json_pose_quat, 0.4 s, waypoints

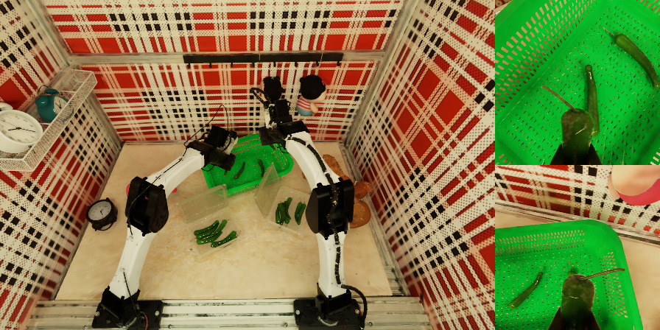R 558 -147 239, 69 17 -70, 25 -97 0, 14. L 532 11 116, 50 -29 -81, -50 -87 0, 15. Camera -122 -65 877, 64 0 -77, -1 -100 -1
{"right": {"position": [0.558, -0.147, 0.239], "rotation": [0.046, -0.916, -0.115, -0.382], "gripper": 0.014}, "left": {"position": [0.532, 0.011, 0.116], "rotation": [0.080, 0.920, -0.245, 0.296], "gripper": 0.015}}

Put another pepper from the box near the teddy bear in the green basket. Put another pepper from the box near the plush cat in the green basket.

{"right": {"position": [0.581, -0.116, 0.105], "rotation": [0.038, -0.954, -0.135, -0.264], "gripper": 0.012}, "left": {"position": [0.574, -0.001, 0.038], "rotation": [0.077, 0.919, -0.230, 0.310]}}
